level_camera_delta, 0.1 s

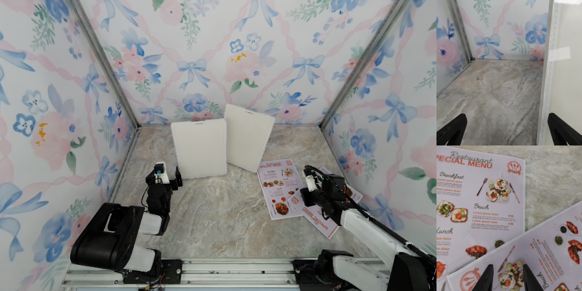R 393 742 343, 0 77 63, 97 -16 19, 33. L -229 681 409, -14 15 98, 99 3 13, 92. Camera 797, 0 78 63, 100 0 0

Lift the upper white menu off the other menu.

R499506454473484495499
